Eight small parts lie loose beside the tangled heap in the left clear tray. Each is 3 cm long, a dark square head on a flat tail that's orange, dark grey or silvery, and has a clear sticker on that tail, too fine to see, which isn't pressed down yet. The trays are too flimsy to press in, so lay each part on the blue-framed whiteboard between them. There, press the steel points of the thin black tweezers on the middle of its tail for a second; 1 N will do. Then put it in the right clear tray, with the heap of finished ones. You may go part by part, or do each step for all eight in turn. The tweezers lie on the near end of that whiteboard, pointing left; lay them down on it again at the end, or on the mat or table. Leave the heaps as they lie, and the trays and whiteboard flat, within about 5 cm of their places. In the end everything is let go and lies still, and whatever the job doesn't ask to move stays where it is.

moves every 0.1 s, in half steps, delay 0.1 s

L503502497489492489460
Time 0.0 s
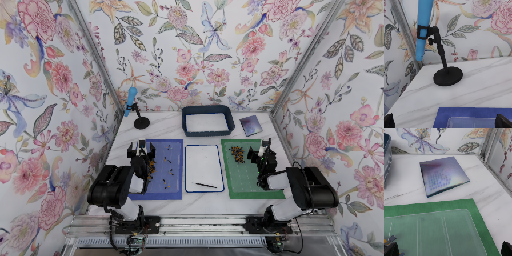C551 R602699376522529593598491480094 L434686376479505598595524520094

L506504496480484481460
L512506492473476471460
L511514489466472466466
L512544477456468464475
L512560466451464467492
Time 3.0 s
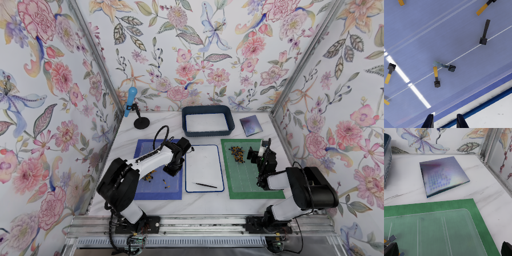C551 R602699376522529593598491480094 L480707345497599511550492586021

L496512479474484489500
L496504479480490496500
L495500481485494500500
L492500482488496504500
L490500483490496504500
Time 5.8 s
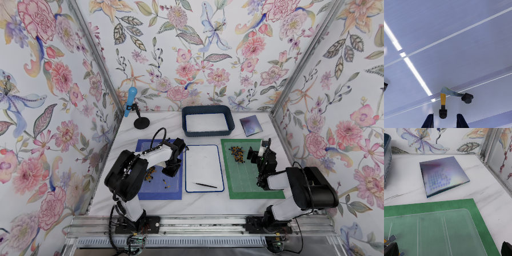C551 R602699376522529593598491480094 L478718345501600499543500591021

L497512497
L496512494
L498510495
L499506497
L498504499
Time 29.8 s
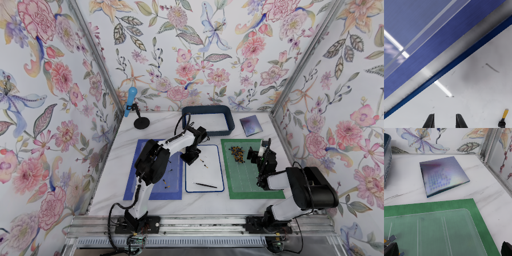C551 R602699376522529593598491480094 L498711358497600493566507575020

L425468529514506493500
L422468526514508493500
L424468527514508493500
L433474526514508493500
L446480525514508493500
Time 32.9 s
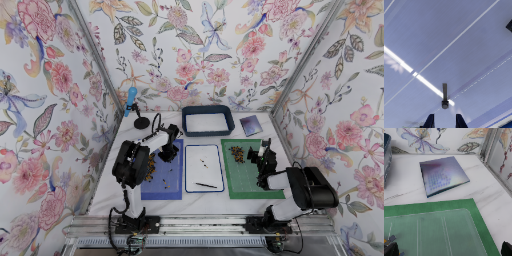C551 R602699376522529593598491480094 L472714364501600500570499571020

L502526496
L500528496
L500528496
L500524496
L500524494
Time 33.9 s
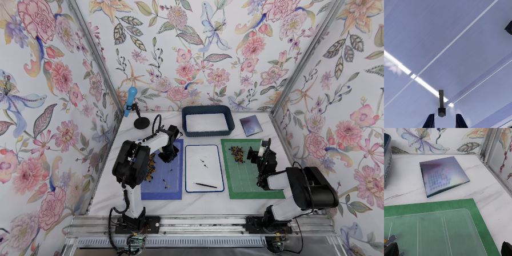C551 R602699376522529593598491480094 L472717364501600501570498571020

L500512494
L500504496
hold
hold
hold
L502500501500500500486
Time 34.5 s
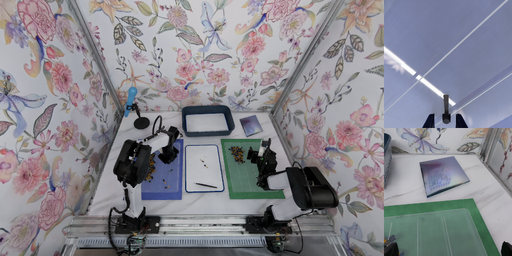C551 R602699376522529593598491480094 L472718363501600500570500571020

L502500501500500500486
L500500500500500500493
hold
hold
hold
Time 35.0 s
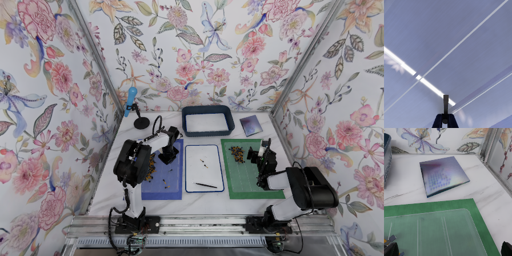C551 R602699376522529593598491480094 L472718363501600500570500571006

L500500500500500500506
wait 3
L500488500
L500476500
L500462500
L501450503
L516438502
L529434499
L554440494
L576448490
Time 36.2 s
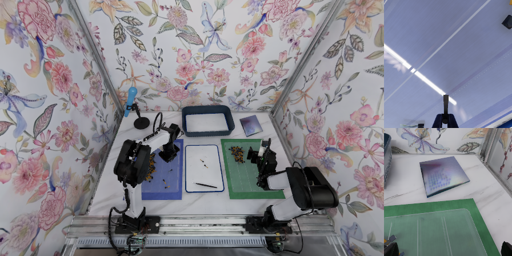C551 R602699376522529593598491480094 L475712364500600499571501570006

L569458490
L569474490498492499500
L568490487495490502500
L574496488495490502500
L583492487497492501500
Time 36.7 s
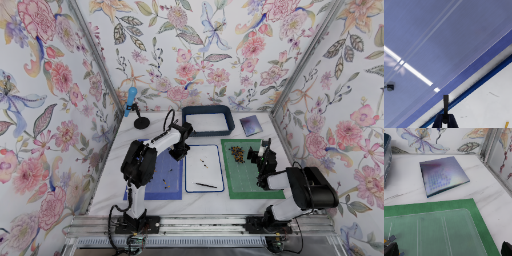C551 R602699376522529593598491480094 L491708363500600500572500569006

L585488488498492499500
L580488490498490499500
L578494489497490501500
L573500487497490501500
L564502488497492501500
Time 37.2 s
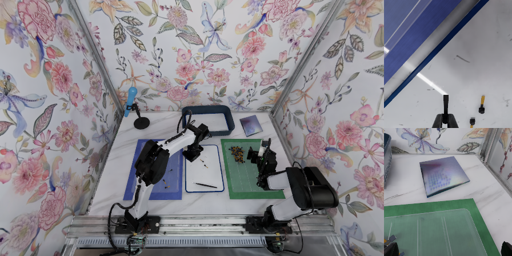C551 R602699376522529593598491480094 L509708362501600501571499570006

L548508488497492501500
L534512492497492501500
L522512494497492501500
L512514496497494501500
L509512499
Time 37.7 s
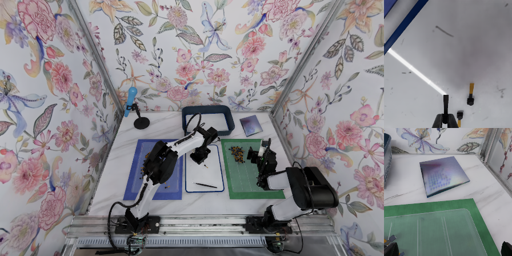C551 R602699376522529593598491480094 L515712360499600499570501571006

L508512501
L508512501
L507516499
L504522495
L502524494
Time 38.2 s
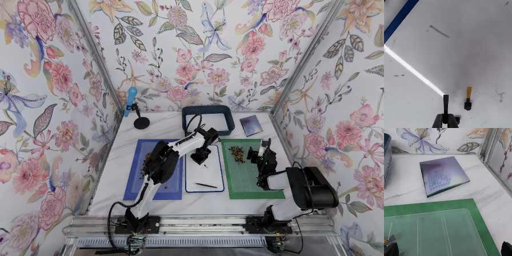C551 R602699376522529593598491480094 L516714361500600500570500572006

L502518494
L502512494
L504506495
L502504494
L502504494
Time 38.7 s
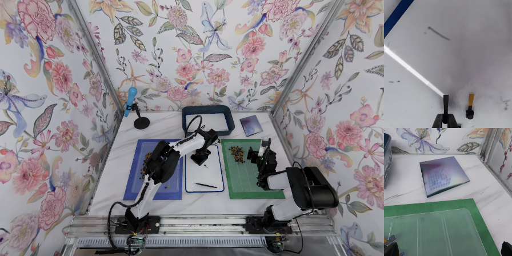C551 R602699376522529593598491480094 L516716361500600500570500572006

L502504494
L502504494
L500504494
L500502496
hold
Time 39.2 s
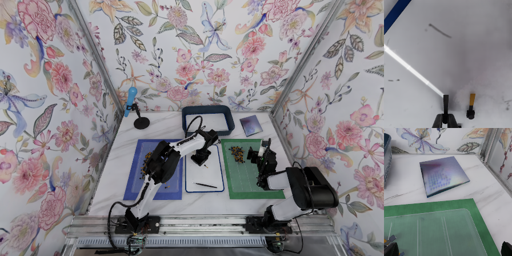C551 R602699376522529593598491480094 L516717360500600500569501572006

hold
hold
L501488498498500499515
L500476500498500499515
L501462498498500499510
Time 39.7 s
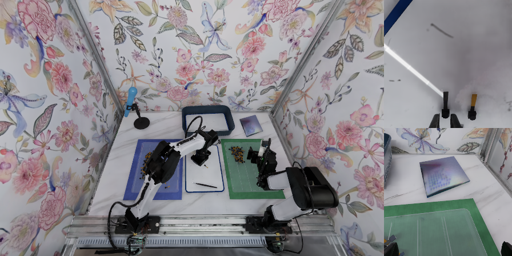C551 R602699376522529593598491480094 L516717360499600499569501572020

L502448501
L492448499501504498500
L476454494501508498500
L450458479501510498500
L431456467502514496500
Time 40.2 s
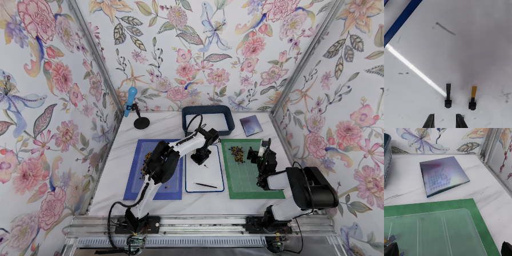C551 R602699376522529593598491480094 L514714358497600497570504571020

L439452479505512493500
L444454490509510489500
L442464489509512489500
L428472476508512490500
L449470487508510490500
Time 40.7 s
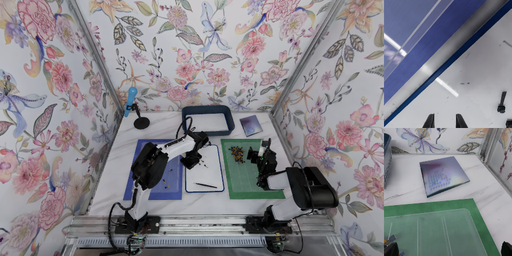C551 R602699376522529593598491480094 L498712350496600495573507568020

L452470491511512489500
L450472490511512489500
L429478477508512492500
L447474487508510492500
L448474489508512492500
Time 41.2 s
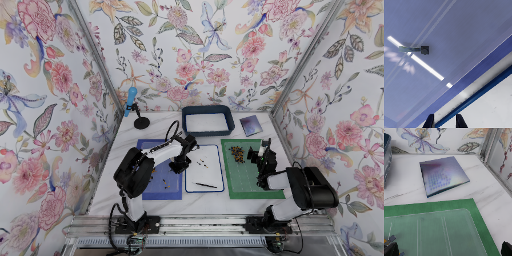C551 R602699376522529593598491480094 L485710343497600495576505565020

L445478486509514493500
L426482474508514492500
L445480481508510492500
L448484485509512493500
L450492486509516495500
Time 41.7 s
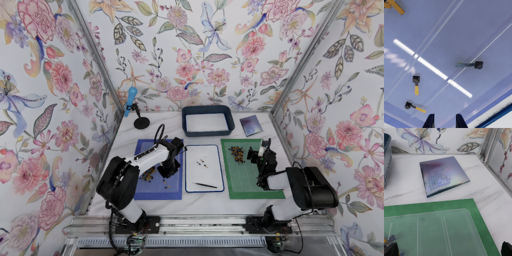C551 R602699376522529593598491480094 L474709338499600497578503562020

L447498482506514496500
L456502490507516494500
L468506498509518495500
L481504503509516495500
L495506511510512496500
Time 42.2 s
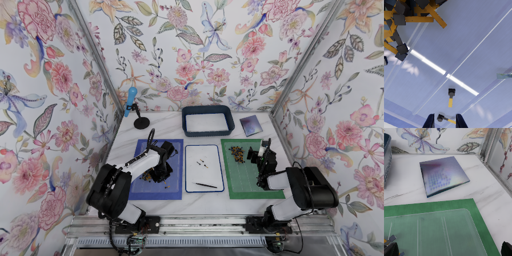C551 R602699376522529593598491480094 L464713333498600494582505557020

L503506519511508494500
L505506519511504494500
L503508519509504495500
L504508517508502497500
L503512514505502498500
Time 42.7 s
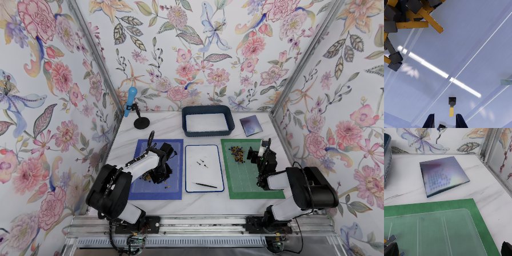C551 R602699376522529593598491480094 L465715334500600498583502556020

L502508512
L502508512505502498500
L503508514505502498500
L502506512505502498500
L502506512
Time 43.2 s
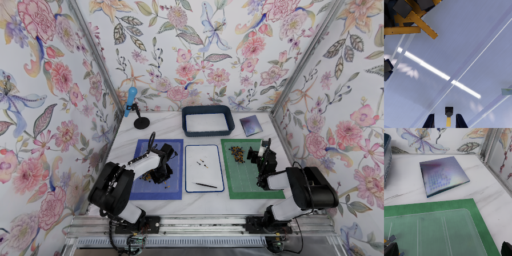C551 R602699376522529593598491480094 L465718335499600497583502556020

L501500509505502498500
L501498509
L501498509
L501498507
L500496506
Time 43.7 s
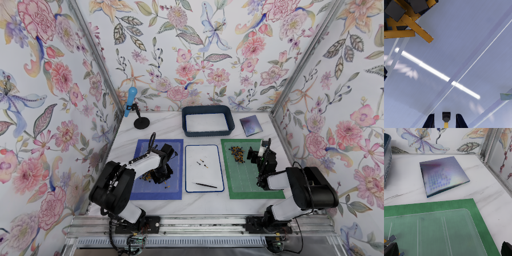C551 R602699376522529593598491480094 L465719336500600499583501555020

L498496504
L498496504
L499496502
hold
hold
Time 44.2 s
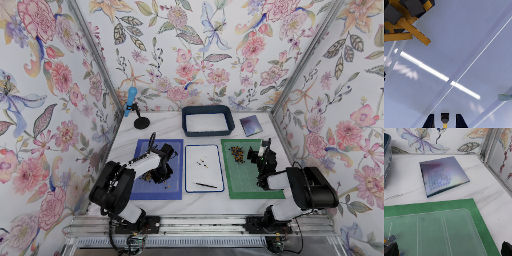C551 R602699376522529593598491480094 L465719336500600499584500555020

hold
hold
L499498502501500498486
L499498502500500500486
L500500500500500500493
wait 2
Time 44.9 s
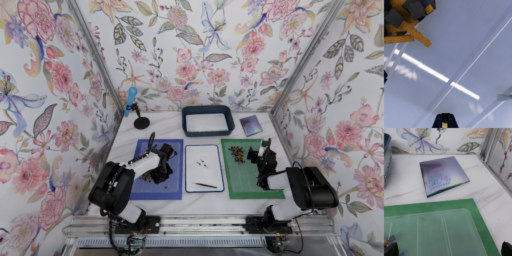C551 R602699376522529593598491480094 L465718336501600500584500555006

hold
L501500498500500500506
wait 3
L500488500
L500476500
L500464500
L501454503
L514450508500496500500
L525450508498494499500
L547458511497490501500
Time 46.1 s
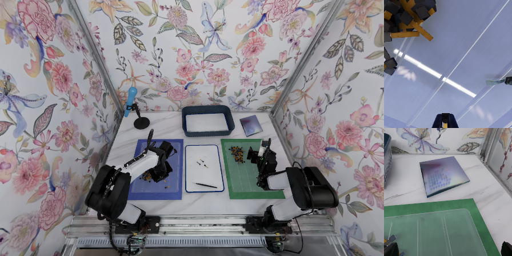C551 R602699376522529593598491480094 L466711337501600501583498555006

L569466516497486501500
L559480514495486502500
L560494516492484503500
L565500516492484503500
L580502522495484502500
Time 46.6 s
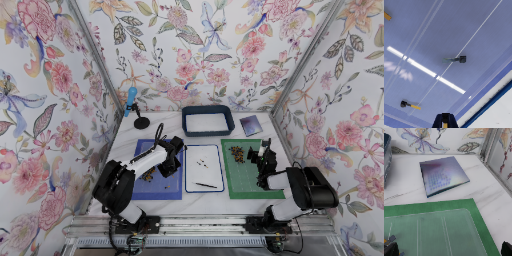C551 R602699376522529593598491480094 L479707341501600501581498559006

L560502516497488501500
L560502518495486502500
L565502521495484502500
L584502528495486502500
L563504515497488503500
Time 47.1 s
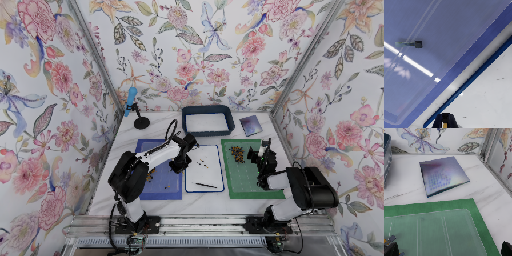C551 R602699376522529593598491480094 L494706346502600502578498562006

L558506511495488502500
L560506512494486504500
L578506522494486504500
L561508515495490502500
L554516510494488504500
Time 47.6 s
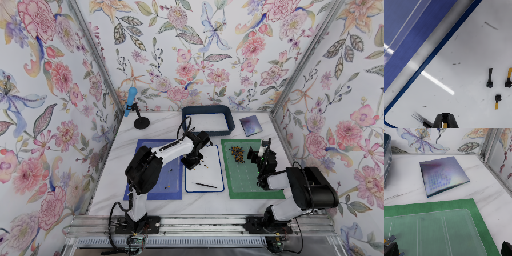C551 R602699376522529593598491480094 L508706351503600503576496565006

L547520507491486505500
L556522512493486506500
L547530507494486504500
L535534499493486506500
L519530497493488506500
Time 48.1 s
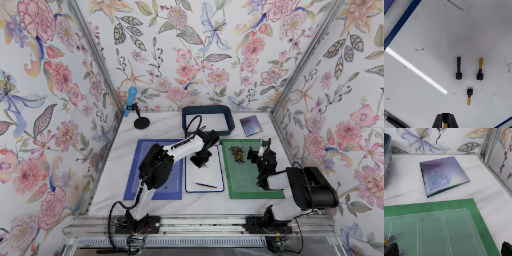C551 R602699376522529593598491480094 L517708354502600502572497570006

L512532498494490504500
L505532498494494504500
L503534497495496502500
L503538497495496502500
L503542497495496502500
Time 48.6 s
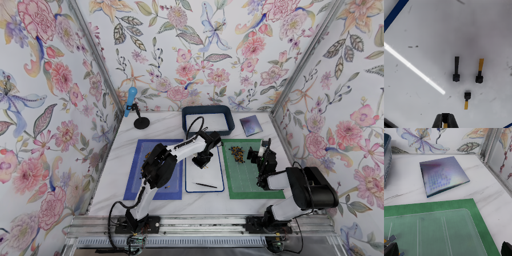C551 R602699376522529593598491480094 L518711354502600502570497571006

L502544494494496504500
L502546494494498504500
L500540494494498504500
L500534494494498504500
L500528494494498504500
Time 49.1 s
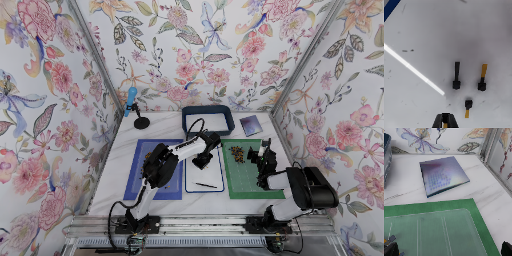C551 R602699376522529593598491480094 L518714354502600502570497572006

L500526494494498504500
L500526494494498504500
L500526494494498504500
L500522494495498502500
L502512496
